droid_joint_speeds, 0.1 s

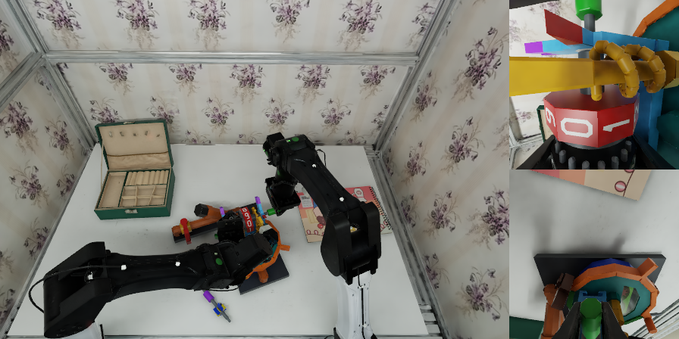R joints 21 119 112 -84 -5 92, 356 -141 139, -4 9 -100, -94 -34 0, 18. L joints -65 105 67 -14 -57 36, 304 -16 136, 90 5 -43, -42 -15 -90, 69. Camera -113 -62 867, 65 -1 -76, 0 -100 2

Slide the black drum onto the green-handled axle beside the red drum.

[0.06, 0.00, 0.00, 0.01, 0.00, 0.06, 1.00, 0.00, 0.00, 0.00, 0.00, 0.00, 0.00, 0.69]
